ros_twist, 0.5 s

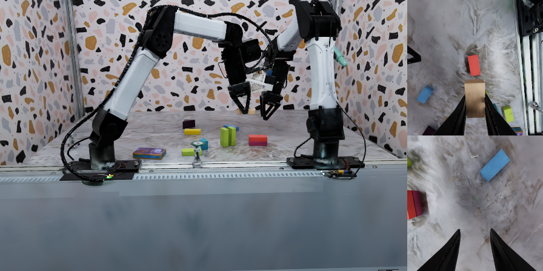R 343 -210 69, 2 26 -97, 100 -7 0, 50. L 206 -112 121, -8 -26 -96, -98 19 3, 28. Camera -866 68 347, 96 -4 -28, -4 -100 0

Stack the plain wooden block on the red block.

right_twist: {linear: {x: 0.001, y: 0.000, z: 0.000}, angular: {x: 0.00, y: -0.01, z: -0.01}}
right_gripper: {position: 0.050}
left_twist: {linear: {x: -0.018, y: -0.048, z: -0.058}, angular: {x: 0.00, y: 0.01, z: 0.09}}
left_gripper: {position: 0.000}
